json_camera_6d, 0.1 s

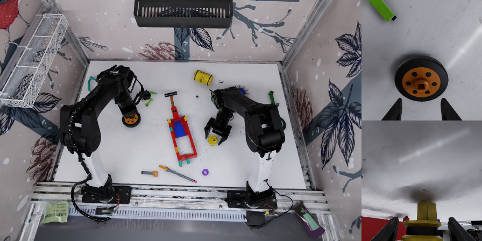R 150 89 935, -23 78 58, 88 42 -22, 61. L -238 -37 956, 1 45 90, 49 78 -39, 46. Camera 908, -1 -45 -89
{"right": {"position": [0.150, 0.089, 0.935], "rotation": [0.417, -0.455, 0.787, 0.879, 0.422, -0.223], "gripper": 0.061}, "left": {"position": [-0.238, -0.037, 0.956], "rotation": [0.874, -0.438, 0.209, 0.486, 0.781, -0.393], "gripper": 0.046}}

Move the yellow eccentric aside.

{"right": {"position": [0.150, 0.089, 0.935], "rotation": [0.418, -0.455, 0.786, 0.879, 0.422, -0.224], "gripper": 0.022}, "left": {"position": [-0.238, -0.037, 0.956], "rotation": [0.874, -0.438, 0.209, 0.486, 0.781, -0.393], "gripper": 0.046}}
